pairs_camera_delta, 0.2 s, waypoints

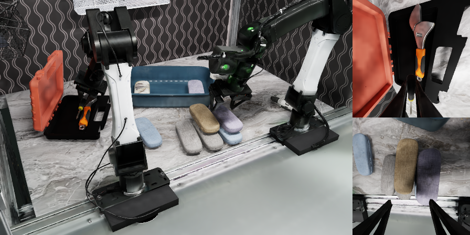R 147 -34 1039, -26 67 69, 89 -11 44, 74. L -313 -57 1122, -46 68 57, 89 36 29, 17. Camera 667, 1 -84 -55

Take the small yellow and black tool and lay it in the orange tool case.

R: position x=+40 y=+15 z=+11 rotation rx=+3.9 ry=+4.8 rz=-5.5 | L: position x=-38 y=+4 z=+30 rotation rx=-0.4 ry=-2.4 rz=+5.2 grip=-17
